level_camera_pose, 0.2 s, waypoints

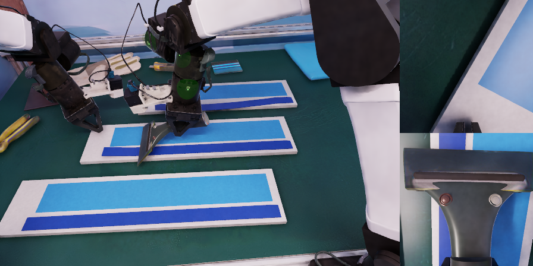R -62 396 411, -23 97 0, -7 -1 100, 28. L -272 438 460, 29 96 2, 53 -15 -83, 7. Camera 462, -2 71 70, 100 3 0
R485599353477597500493499600028 L432609365529596502553485417007

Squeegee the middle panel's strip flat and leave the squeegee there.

R477602353484599502496497600022 L430612363525597499554485417007
